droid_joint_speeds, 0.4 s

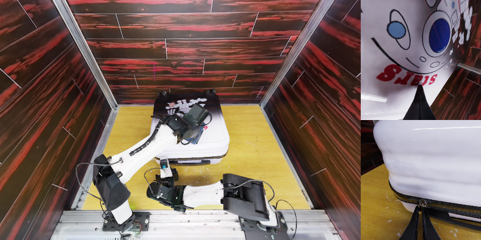R joints 79 123 71 14 66 33, 233 133 104, 96 15 -25, 16 -99 4, 8. L joints -48 102 100 -51 -8 -101, 334 -24 239, 50 -34 -79, 66 -44 61, 0. Camera -46 58 797, 63 0 -78, 0 -100 -1

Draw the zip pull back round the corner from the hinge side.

[-0.01, -0.01, 0.00, -0.02, -0.01, 0.01, 1.00, 0.00, 0.00, 0.00, 0.00, 0.00, 0.02, 1.00]
